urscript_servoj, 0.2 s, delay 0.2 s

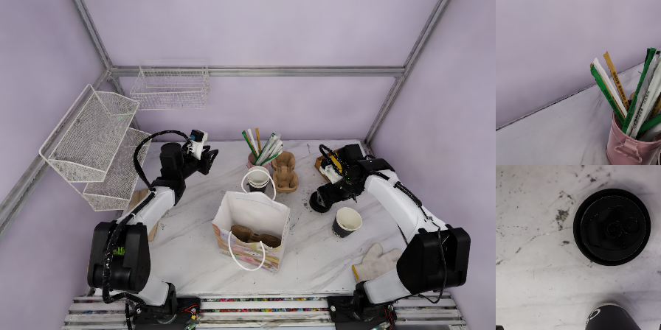R joints 7 87 74 -62 -5 -12, 320 -241 153, 25 12 -96, 36 -93 -3, 85. L joints -6 89 58 16 28 7, 459 177 247, 80 -56 -23, -57 -82 1, 30. Camera -119 58 876, 63 -1 -78, -1 -100 0
servoj([0.1202, 1.5206, 1.2985, -1.0762, -0.0875, -0.2144]) # right
rq_move(21) # right
servoj([-0.1062, 1.5498, 1.0044, 0.2825, 0.4930, 0.1287]) # left
rq_move(172) # left

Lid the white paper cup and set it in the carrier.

servoj([0.0938, 1.6112, 1.2522, -0.9670, -0.0567, -0.1773]) # right
rq_move(173) # left
